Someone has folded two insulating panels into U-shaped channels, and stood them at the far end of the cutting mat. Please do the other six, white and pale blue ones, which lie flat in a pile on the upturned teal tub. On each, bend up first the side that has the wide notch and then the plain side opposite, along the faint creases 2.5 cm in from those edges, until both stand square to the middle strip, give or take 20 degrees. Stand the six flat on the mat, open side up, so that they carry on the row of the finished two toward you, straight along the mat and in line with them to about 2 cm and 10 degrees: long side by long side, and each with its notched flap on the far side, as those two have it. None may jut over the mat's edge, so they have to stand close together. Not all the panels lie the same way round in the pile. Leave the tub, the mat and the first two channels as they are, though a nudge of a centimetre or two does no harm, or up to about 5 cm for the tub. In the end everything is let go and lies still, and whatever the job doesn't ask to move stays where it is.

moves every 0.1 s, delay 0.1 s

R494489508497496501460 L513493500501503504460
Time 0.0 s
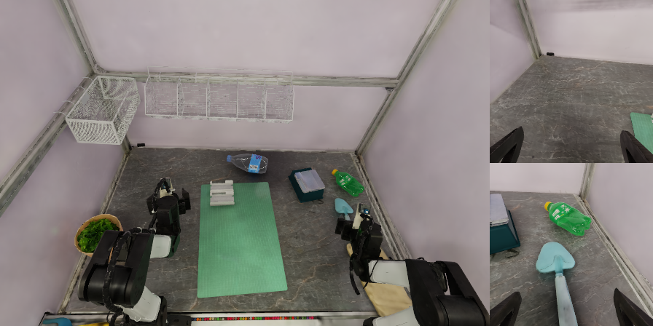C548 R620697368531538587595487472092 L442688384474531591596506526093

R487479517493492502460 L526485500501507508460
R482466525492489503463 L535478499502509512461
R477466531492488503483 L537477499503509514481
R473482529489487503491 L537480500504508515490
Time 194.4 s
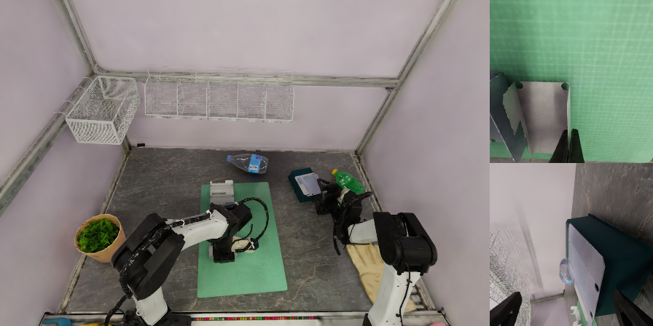C548 R589701402471527592506596474092 L496712336496600497511497401001

R501495500 L504499505
R501493500 L504499505
R501492501 L504499505
R501491501 L503499503
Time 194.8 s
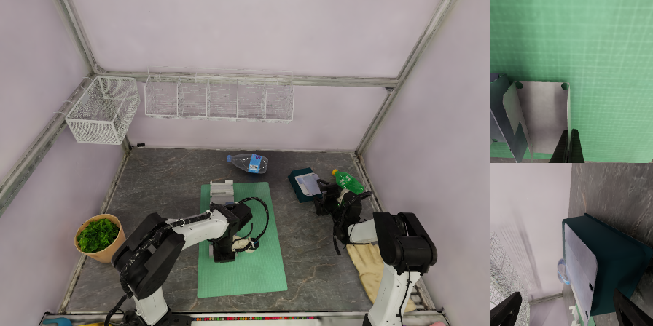C548 R589702402471528591506596472092 L496711337497600497511498401001

R501491501 L502500502
R501491501
R500491501
R500490501
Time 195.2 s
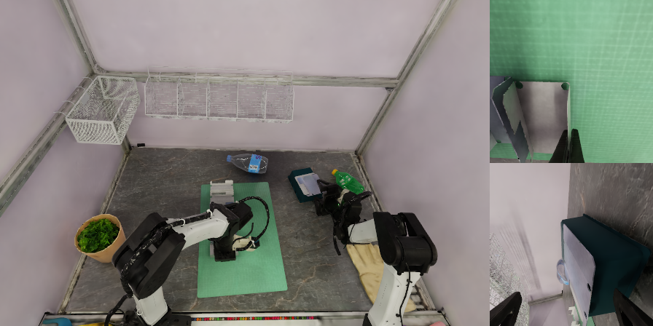C548 R589702402472529592506596472092 L497711338497600498511498401001

R499491501
R500494501
hold
hold
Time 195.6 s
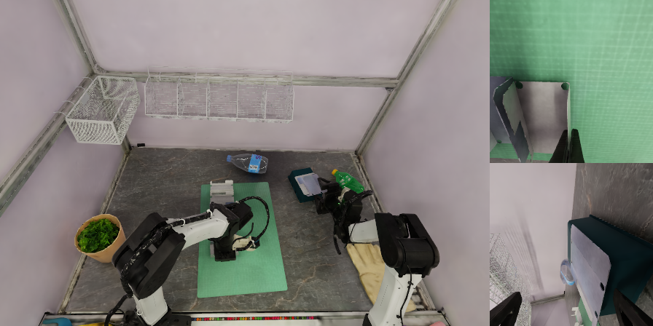C548 R589699402472527592506596473092 L497711338497600498511499401001

hold
R500501499 L499503499
R500502498 L499506500
R500502498 L499507499
R500502498500500500460 L499506498500500500530
R500502498500500500460 L498505497499500500530
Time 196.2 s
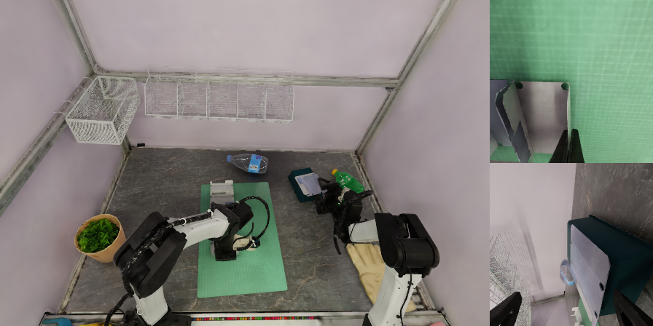C548 R589700402473527592506596473073 L497712338498600499511499401010

R500502498500500500460 L497504496499500501520
R500502498500500500460 L496504496
R500502498500500500460 L496504496
R501502498500500500476 L496504495
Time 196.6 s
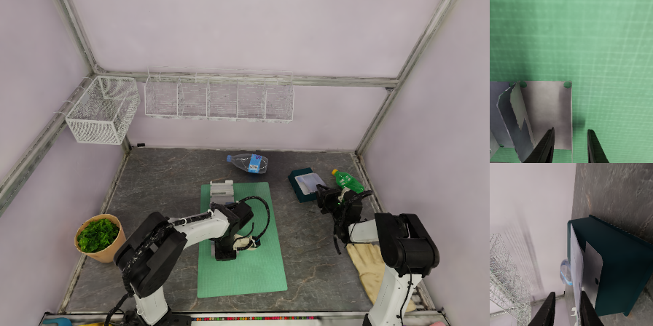C548 R589700402473527592506596473006 L497712339498600499511500401030

R501502497500500500494 L497503496
R501501496 L497502497
R501500496
R502499497
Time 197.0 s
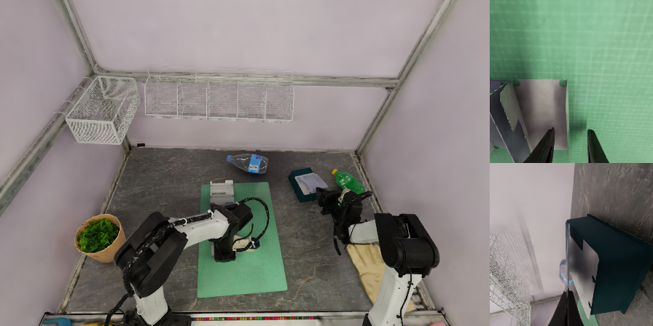C548 R589700401472528592506596473001 L497713338497600498511499401030

R501499498
R501499498
R501499499
R501499499
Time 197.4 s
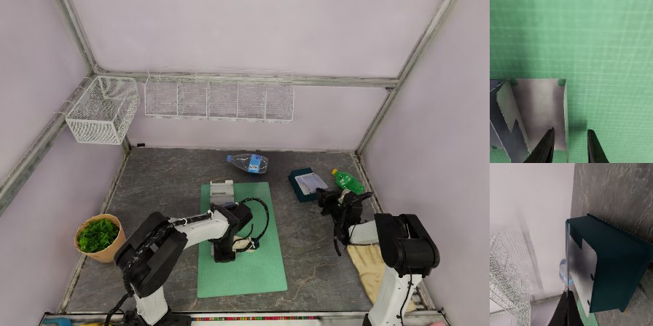C548 R589700401472527592506596473001 L497713338497600498511498401030

hold
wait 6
R500494501503500501500 L500487500
R499488502506500502500 L500475500
R496477499507498499500 L501463501
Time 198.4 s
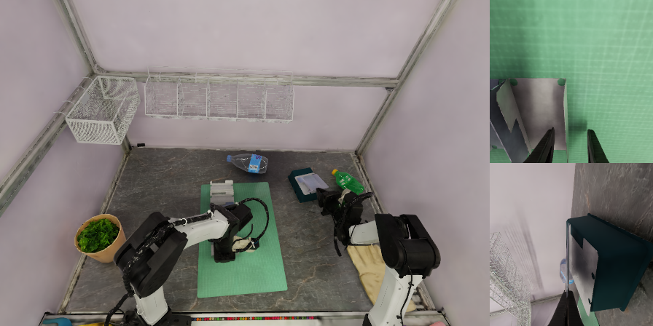C548 R589699400472526592506596474001 L496713337496600497510497401030

R493469496508496496500 L503453504
R489467488508495494500 L503463502502477498500
R484473482507493491500 L500477499500453499500
R478487476504492490500 L499489497499433500500
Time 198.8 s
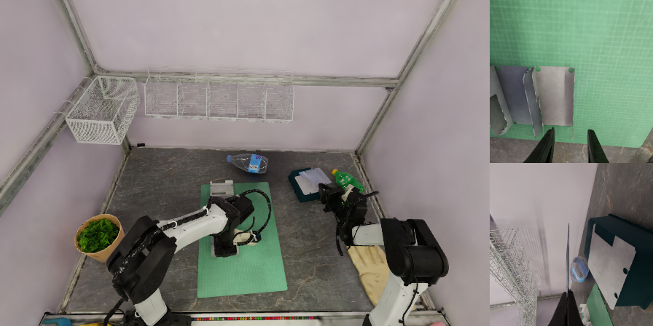C548 R588688398471518594509598484001 L497703338498600499524499403030

R474495475503492489500 L500492499500422500500
R474499474503492489500 L503492501501417499500
R475500474503493489500 L504492503502415499500
R476500474504493489500 L504492503502413499500
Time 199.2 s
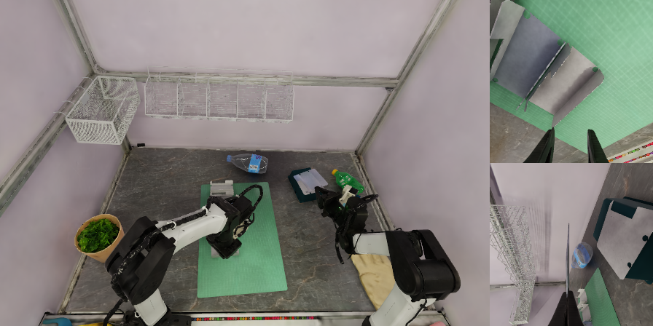C548 R580685390465518592519597489001 L495703337497600496583500444030

R476498474505494489500 L504492503502413498500
R479499477505495489500 L510479508502432494540
R482498480506496490500 L517466513503451489540
R487498485506497491500 L520459516505468487540
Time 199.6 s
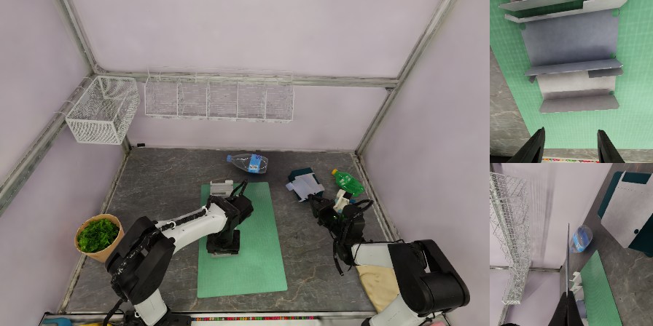C548 R572685381459518589529596494001 L496700337501600497600499509069

R487499485506497492500 L522455517505476485524
R486498485506497492500 L523456516503481485514
R486497485506497492500 L522460514502484486500
R486496485507497492500 L524461517502486485500
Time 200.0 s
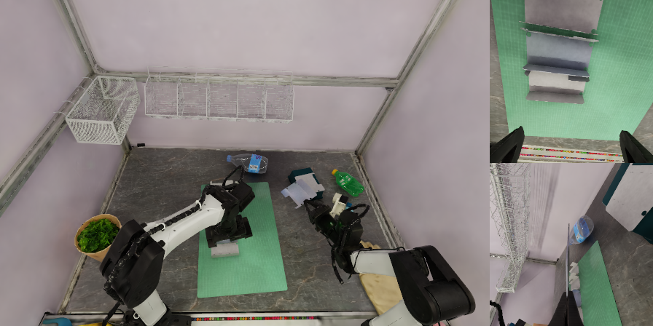C548 R567685375456518588535594498001 L502689343514599504595485528092

R486497484507498492500 L526463518502486485500
R487499485506498493500 L526465518502487485500
R486499485506498493500 L530469521501488485500
R487498485506498493500 L532474524500489484500
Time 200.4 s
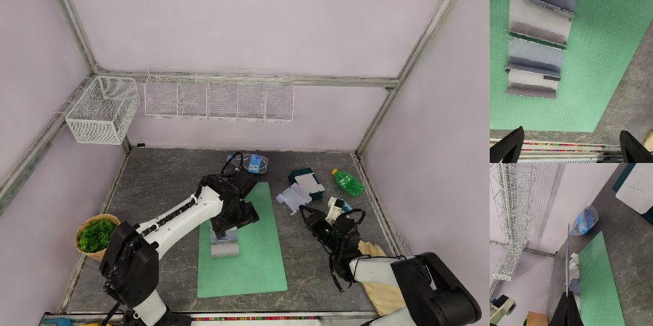C548 R563685369453517587541591504001 L508679349526596510588472538092

R487498486506498493500 L532478524500490485500
R487498485506498492500 L535479527501490484500
R488499486506498492500 L537479529502491483500
R488501486505498493500 L538479530502491483500
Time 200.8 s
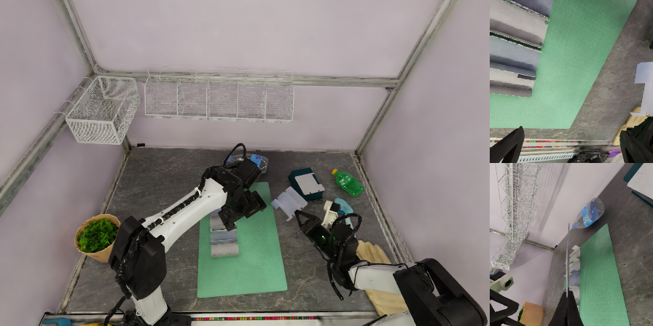C548 R558684364450516585546588510001 L516675355535593512581463546092

R493502492504499494500 L529483523502493486500
R494502494504500495500 L526485520502494487500
R495501494504500496500 L524486519503495488500
R494500493504499496500 L525486520503496488500
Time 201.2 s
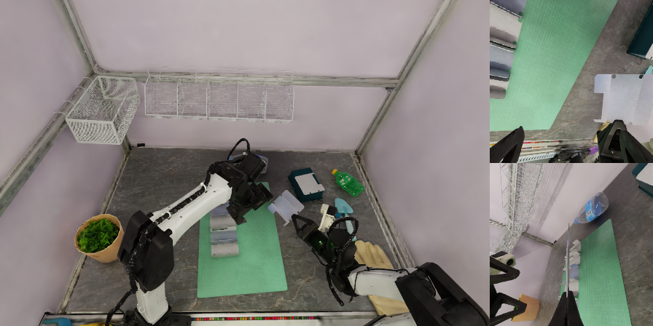C548 R555685360449517584550586513001 L522674360542590514575457550092

R495499495503500497500 L524487520503497489500
R496498497503500497500 L522486517503497489500
R496500497503500497500 L520486516503497490500
R496502497502500497500 L519486515503497490500
